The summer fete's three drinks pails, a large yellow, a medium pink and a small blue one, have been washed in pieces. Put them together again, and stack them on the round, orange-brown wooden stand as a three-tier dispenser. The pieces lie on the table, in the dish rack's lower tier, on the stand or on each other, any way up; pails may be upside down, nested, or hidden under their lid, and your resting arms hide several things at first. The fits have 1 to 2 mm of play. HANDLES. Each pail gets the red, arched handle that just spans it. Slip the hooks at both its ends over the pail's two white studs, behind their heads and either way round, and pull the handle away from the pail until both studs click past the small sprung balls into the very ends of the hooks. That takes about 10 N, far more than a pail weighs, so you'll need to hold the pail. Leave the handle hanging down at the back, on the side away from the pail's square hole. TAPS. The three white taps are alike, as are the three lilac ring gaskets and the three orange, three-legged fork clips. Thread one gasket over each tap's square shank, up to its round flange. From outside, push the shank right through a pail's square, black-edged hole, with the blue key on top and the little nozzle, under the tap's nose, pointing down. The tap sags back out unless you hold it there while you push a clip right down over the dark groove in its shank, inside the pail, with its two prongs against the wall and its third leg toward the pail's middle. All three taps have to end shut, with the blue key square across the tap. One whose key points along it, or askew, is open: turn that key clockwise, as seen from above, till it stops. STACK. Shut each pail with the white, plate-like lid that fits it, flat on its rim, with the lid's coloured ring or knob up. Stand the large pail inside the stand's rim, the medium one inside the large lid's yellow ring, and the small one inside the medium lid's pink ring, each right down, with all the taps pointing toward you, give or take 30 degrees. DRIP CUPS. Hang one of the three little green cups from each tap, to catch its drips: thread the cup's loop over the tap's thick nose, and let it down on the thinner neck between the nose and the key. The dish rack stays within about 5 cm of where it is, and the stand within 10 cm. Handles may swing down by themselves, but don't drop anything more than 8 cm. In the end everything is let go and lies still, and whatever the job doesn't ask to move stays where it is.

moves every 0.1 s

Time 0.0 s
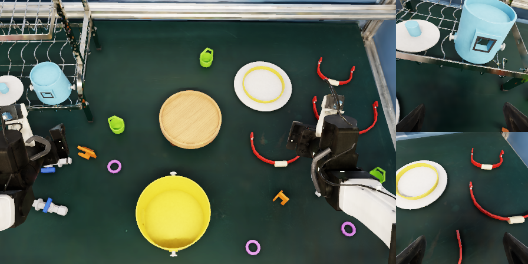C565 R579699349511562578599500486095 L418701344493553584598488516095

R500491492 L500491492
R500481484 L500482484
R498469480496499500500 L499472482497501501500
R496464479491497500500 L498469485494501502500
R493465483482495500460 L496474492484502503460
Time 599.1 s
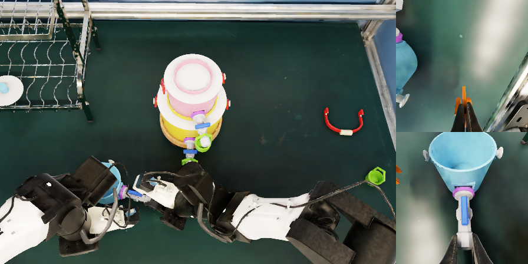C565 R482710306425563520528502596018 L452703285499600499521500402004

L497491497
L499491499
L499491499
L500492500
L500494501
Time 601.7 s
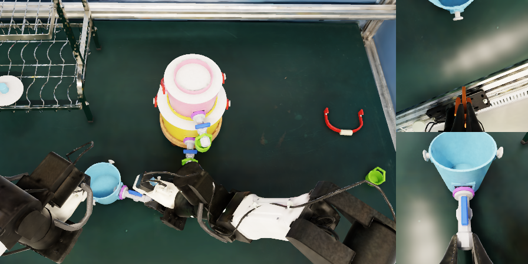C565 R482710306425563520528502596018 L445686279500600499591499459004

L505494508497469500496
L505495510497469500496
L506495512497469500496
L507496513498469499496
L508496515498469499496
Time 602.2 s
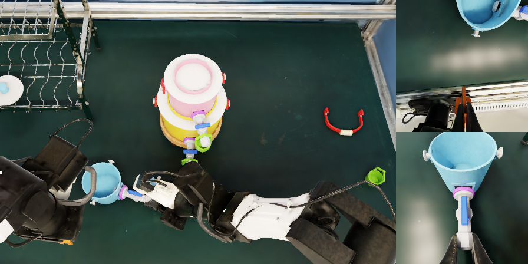C565 R482710306425563520528502596018 L446683284501600498600499491004

L508497516498469499496
L510498519498468500496
L510499520498468500496
L510500521498469500496
L510501522499469499496
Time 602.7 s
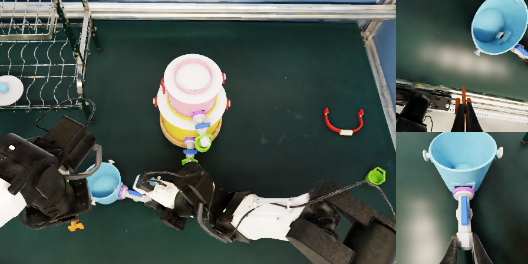C565 R482710306425563520528502596018 L449681291501600496596500526004

L510502523499469499496
L510502523499469499496
L510503524499468500496
L510503524499468500496
L509505524499469500496
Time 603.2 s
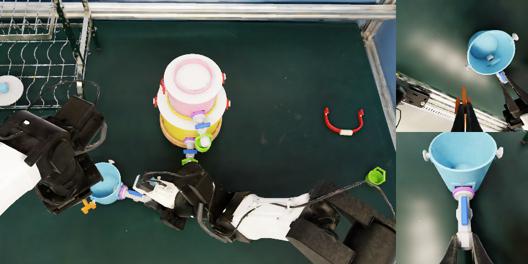C565 R482710306425563520528502596018 L452681299502600496581500559004

L508505524499469500496
L508506524499469500496
L508507524499469500496
L508508524498469500496
L507509524498468500496
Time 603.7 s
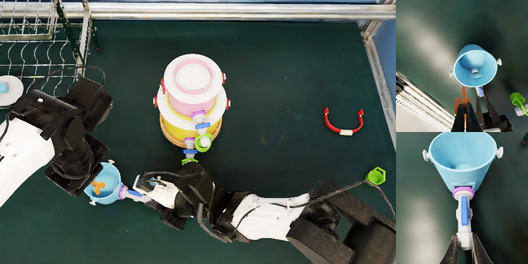C565 R482710306425563520528502596018 L455682308503600497555501583004

L506509522498472500496
L505509518498475500496
L503507511498483500496
L502506506499489500496
L501514502499494500496
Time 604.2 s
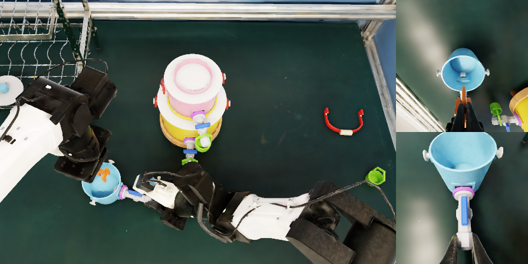C565 R482710306425563520528502596018 L456683315503600498532501595004

L502521501499496500496
L501522500498497500496
L501523498497498500496
L502523499
L502524498497499500496
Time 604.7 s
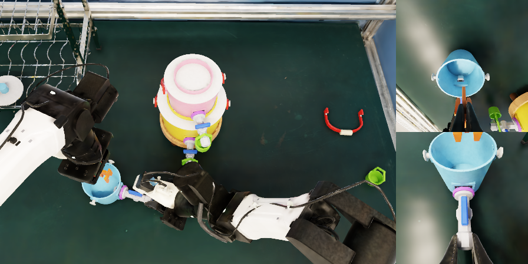C565 R482710306425563520528502596018 L456688315504600498530500595004

L502523497497499501496
L503519497
L502519497
L502519496497499501496
L502521495497499501496
